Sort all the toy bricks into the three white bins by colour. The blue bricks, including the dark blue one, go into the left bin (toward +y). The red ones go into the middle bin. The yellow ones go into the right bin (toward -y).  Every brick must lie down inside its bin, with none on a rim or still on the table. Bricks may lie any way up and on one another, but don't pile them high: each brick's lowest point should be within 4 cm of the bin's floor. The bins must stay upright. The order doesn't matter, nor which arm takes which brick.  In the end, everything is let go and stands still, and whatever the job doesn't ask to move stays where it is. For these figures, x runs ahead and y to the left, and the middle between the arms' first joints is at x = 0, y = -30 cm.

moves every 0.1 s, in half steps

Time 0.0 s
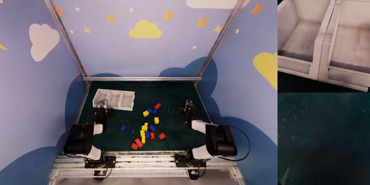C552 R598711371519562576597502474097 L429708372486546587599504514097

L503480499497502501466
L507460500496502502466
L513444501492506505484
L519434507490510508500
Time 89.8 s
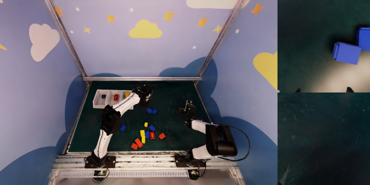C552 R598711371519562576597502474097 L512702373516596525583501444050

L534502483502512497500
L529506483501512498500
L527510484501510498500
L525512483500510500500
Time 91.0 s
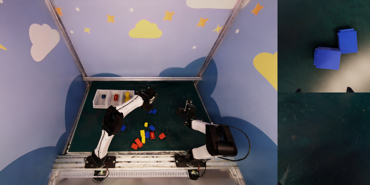C552 R598711371519562576597502474097 L519704370519595524577501436050

L508498491
L508498491
L507498493
L505498496
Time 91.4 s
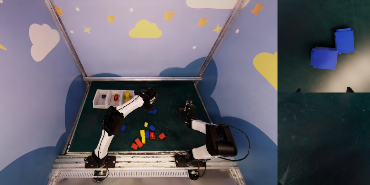C552 R598711371519562576597502474097 L520704369520595524576501436050

hold
hold
hold
L505520508500510500515
L509540515501520498515
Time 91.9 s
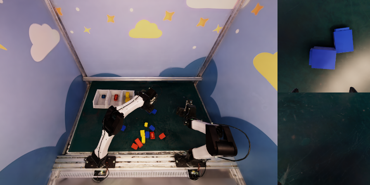C552 R598711371519562576597502474097 L520705368520595523575500434060

L509538515501518498508
L512542515501512498500
L509540515503506499500
L508538517
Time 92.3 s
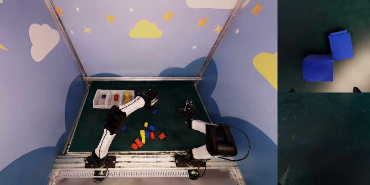C552 R598711371519562576597502474097 L523711370521595521570500429064

L507538516
L503536514
L504530512
L503526511
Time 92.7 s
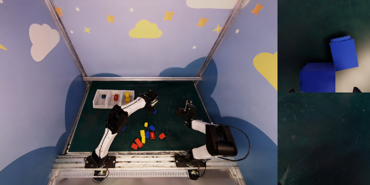C552 R598711371519562576597502474097 L524715371522595522569501428064

L501528510
L500528507
L500528507
L499524506
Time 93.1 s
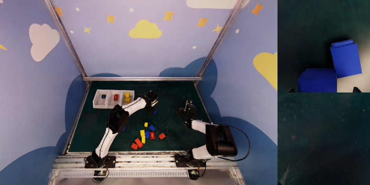C552 R598711371519562576597502474097 L525718372522595522569501428064

L497520505
L496516502
L496514502
L494514501
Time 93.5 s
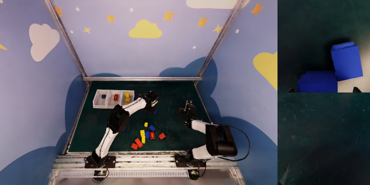C552 R598711371519562576597502474097 L525718372522595522569501428064

L494514501
L494512501
L496506502
L498502503
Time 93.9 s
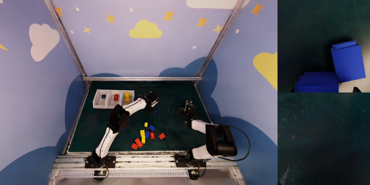C552 R598711371519562576597502474097 L525720372522595522569501428064

L496500502
hold
hold
hold
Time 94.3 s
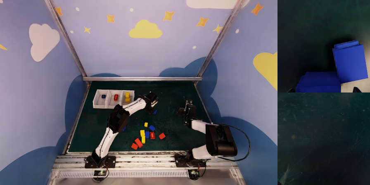C552 R598711371519562576597502474097 L524720372522595522570501428064

hold
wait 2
L500498500501500498460
L500498500501500498460
L500496500501500498460
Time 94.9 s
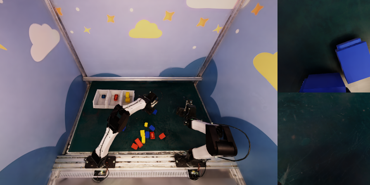C552 R598711371519562576597502474097 L524721372522595522570501428043

L502494501501500498460
L502494501501500498460
L502494501501500498460
L496464502
L491436506
L474394512500496500490
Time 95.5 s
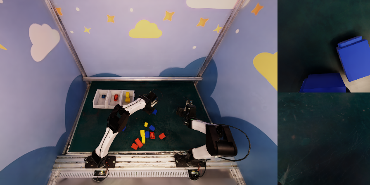C552 R598711371519562576597502474097 L523720372521596521570500429043

L458352518501490498490
L440342521504484498490
L424350516504482498490
L416384509500482500490
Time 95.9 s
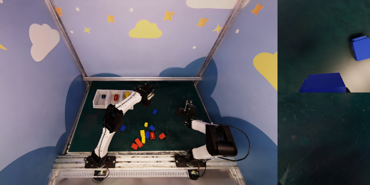C552 R598711371519562576597502474097 L515701378521595525575501434043

L416412506499482502490
L416432506498482503490
L418436507499484502490
L416438509502484501490
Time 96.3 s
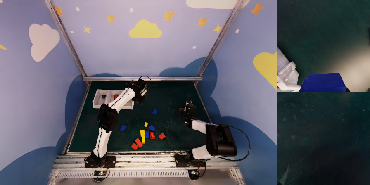C552 R598711371519562576597502474097 L501694381517596524582501442043

L415438511506484499490
L414444510506486499490
L414452510504486500490
L414462510503488499490
